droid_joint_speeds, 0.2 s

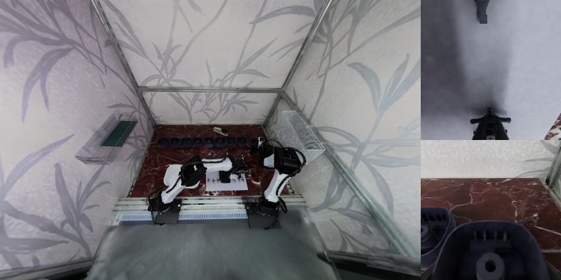R joints -12 115 39 56 -14 -5, 474 -356 73, 95 6 -31, 6 -100 0, 84. L joints -65 132 103 -70 -4 20, 177 -59 25, -1 16 -99, -100 -6 0, 10. Camera -140 32 867, 63 0 -78, 3 -100 2

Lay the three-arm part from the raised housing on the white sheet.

[0.00, 0.00, 0.00, 0.00, 0.00, 0.00, 0.17, 0.00, 0.02, 0.03, -0.02, -0.03, 0.00, 0.59]
